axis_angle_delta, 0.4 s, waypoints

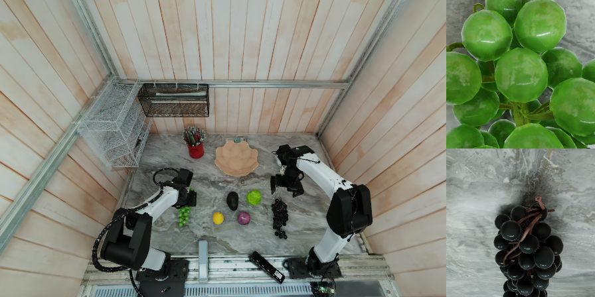R 276 -213 122, -18 5 -98, -17 -99 -2, 92. L 277 237 43, 23 0 -97, 1 -100 0, 68. Camera -91 66 910, 63 -1 -78, -2 -100 0

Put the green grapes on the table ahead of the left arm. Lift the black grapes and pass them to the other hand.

right position: -0.5 -0.2 -0.7; rotation: -0.22 0.96 0.19 2.0; gripper: 9.2
left position: -0.1 0.2 -1.2; rotation: -0.20 0.87 -0.45 1.6; gripper: 9.3
